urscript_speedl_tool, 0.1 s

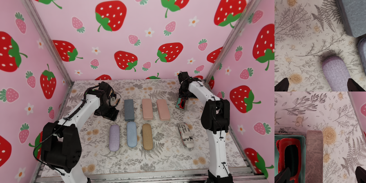R 403 737 596, 53 79 30, 83 -42 -36, 94. L -157 697 399, 8 99 14, 94 -3 -34, 86. Camera 805, 1 76 65, 100 -2 0

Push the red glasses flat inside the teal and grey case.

speedl(in_tool([0.006, 0.014, -0.017, 0.00, -0.03, -0.01]), a=5) # right
rq_move(4) # right
speedl(in_tool([0.094, -0.111, -0.015, -0.06, 0.25, 0.71]), a=5) # left
rq_move(23) # left
